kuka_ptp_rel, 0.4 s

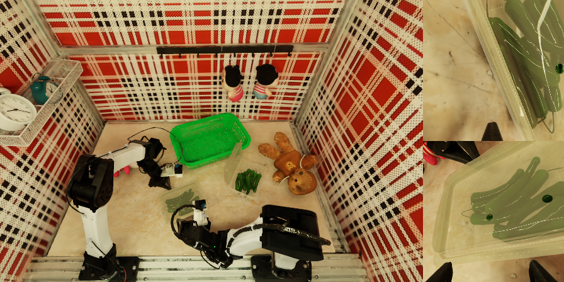R joints 80 94 28 28 33 58, 154 35 59, 65 55 -52, 30 -82 -50, 71. L joints -18 117 80 -60 28 71, 304 128 47, -25 -43 -87, -96 1 27, 0. Camera -122 -65 877, 64 0 -77, -1 -100 -1

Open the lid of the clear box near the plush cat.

R: PTP_REL {A1 -1.71, A2 2.70, A3 -0.85, A4 5.12, A5 -2.03, A6 -2.88}
R: GRIP(69.6)
L: PTP_REL {A1 -0.60, A2 -0.60, A3 -1.37, A4 -0.36, A5 0.38, A6 -0.47}
